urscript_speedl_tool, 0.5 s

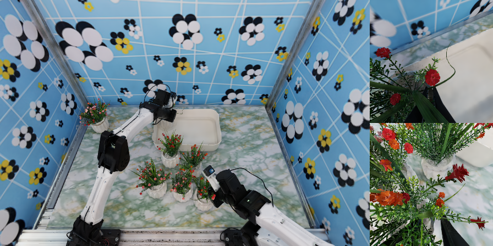R 104 793 301, -40 76 51, 78 0 62, 34. L -80 775 700, 28 78 57, 90 0 -44, 12. Camera 882, -1 77 64, 100 1 0

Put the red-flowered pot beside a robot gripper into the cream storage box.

speedl(in_tool([-0.001, -0.001, 0.000, 0.00, 0.00, -0.01]), a=5) # right
rq_move(164) # right
speedl(in_tool([-0.006, 0.000, 0.006, -0.01, -0.02, -0.01]), a=5) # left
rq_move(255) # left
